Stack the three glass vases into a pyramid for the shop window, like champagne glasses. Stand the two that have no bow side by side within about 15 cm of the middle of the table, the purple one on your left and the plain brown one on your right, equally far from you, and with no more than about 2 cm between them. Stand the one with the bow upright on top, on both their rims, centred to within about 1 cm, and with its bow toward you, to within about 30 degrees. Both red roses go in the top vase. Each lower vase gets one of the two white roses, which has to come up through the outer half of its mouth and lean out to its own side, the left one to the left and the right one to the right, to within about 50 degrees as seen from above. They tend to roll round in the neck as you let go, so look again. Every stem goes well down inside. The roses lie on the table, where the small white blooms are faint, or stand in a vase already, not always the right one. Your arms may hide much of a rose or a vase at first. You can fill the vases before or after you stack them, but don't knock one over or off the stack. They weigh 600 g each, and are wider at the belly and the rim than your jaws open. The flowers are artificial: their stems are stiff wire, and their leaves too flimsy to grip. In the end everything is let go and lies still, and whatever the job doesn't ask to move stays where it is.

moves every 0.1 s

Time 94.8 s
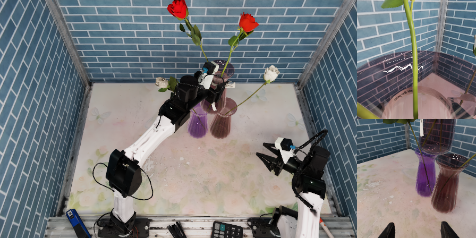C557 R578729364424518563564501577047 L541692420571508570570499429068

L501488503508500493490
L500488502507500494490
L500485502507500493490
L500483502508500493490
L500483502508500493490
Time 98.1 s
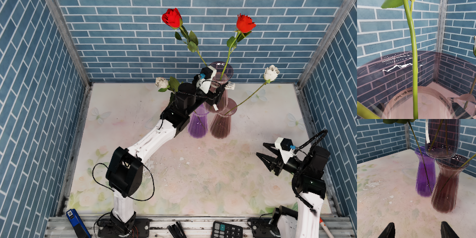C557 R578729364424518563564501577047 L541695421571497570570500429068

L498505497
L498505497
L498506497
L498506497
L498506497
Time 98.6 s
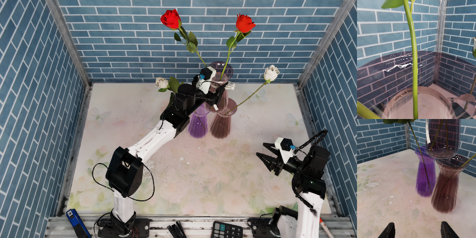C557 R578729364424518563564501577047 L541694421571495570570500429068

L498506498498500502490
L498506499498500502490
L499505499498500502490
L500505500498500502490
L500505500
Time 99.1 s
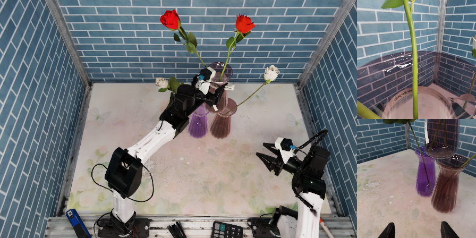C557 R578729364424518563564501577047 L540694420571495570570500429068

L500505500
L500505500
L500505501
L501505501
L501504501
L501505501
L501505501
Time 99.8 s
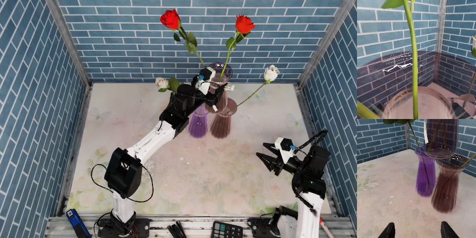C557 R578729364424518563564501577047 L540695420571496570570500429068

L501504501499500501525
L501504501499500501525
L501505501499500501519
L502508503
L502511504498500502500
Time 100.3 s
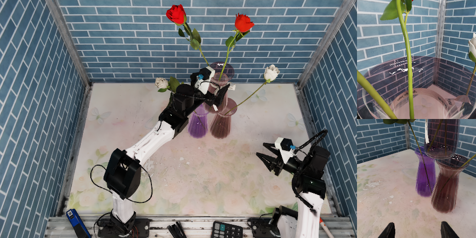C557 R578729364424518563564501577047 L540693419571494570570500429092

L502511504498500502500
L496511497498500502500
L489511490498500502500
L481511478498500502500
L474504469
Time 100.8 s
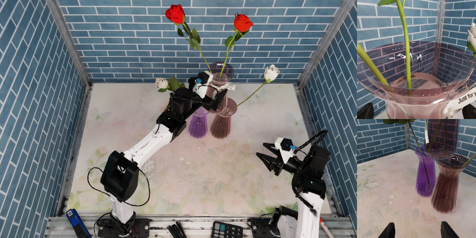C557 R578729364424518563564501577047 L537697415571498570570499429092

L474496468
L478493468
L483498472
L488505475
L491509480
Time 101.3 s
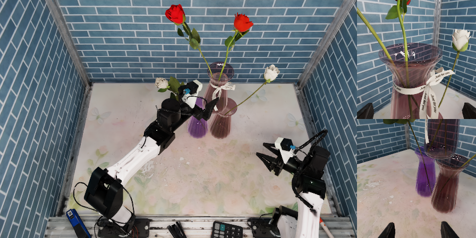C557 R578729364424518563564501577047 L528693403572495570570500428092

L493509483
L496509488
L496509491
L497510493498498502500
L497512493498498502500
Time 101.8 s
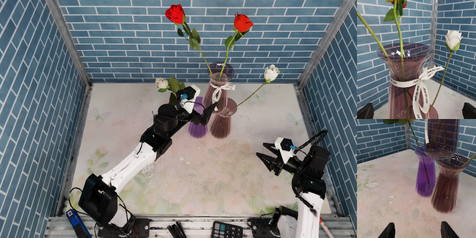C557 R578729364424518563564501577047 L526692398572494569569500428092

L497511492498499502500
L496512492498499502500
L497512492497498502500
L498512495497498502500
L499513498497499503500
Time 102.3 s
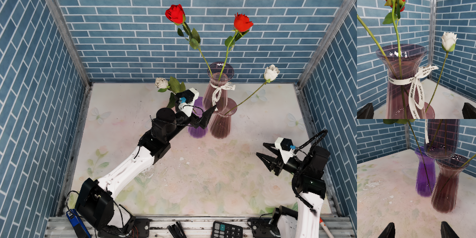C557 R578729364424518563564501577047 L525691394572493569569500428092

L499515501497499503500
L499516502496499503500
L500516502497499503500
L500516502497499503500
L500514502497499503500
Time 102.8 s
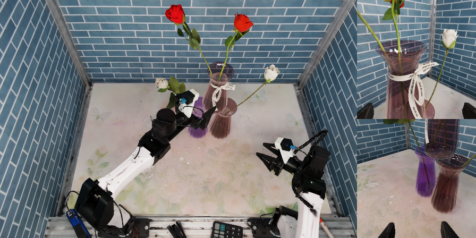C557 R578729364424518563564501577047 L525693395572495569569500428092

L499508502498499502500
L499504501
hold
hold
hold
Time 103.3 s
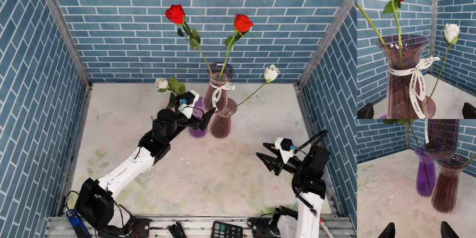C557 R578729364424518563564501577047 L525695395571497570570500428092

hold
hold
hold
hold
hold
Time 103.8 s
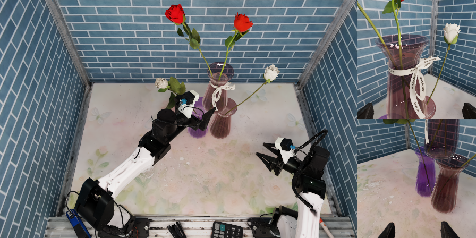C557 R578729364424518563564501577047 L525695395571497570570500429092

hold
hold
hold
hold
hold
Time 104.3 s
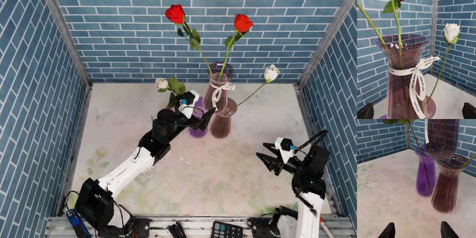C557 R578729364424518563564501577047 L525695395571497570570500429092

done
